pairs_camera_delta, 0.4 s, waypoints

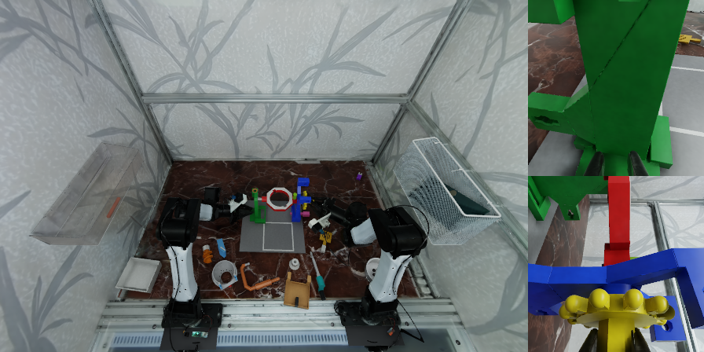R 192 102 898, -84 -44 33, 2 -63 -78, 24. L -64 157 974, 94 6 35, 19 75 -63, 17. Camera 894, 0 -64 -77

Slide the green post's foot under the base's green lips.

R: position x=+0 y=+0 z=+0 grip=-24 | L: position x=+7 y=-4 z=+2 rotation rx=+0.8 ry=-0.8 rz=-0.4 grip=-1
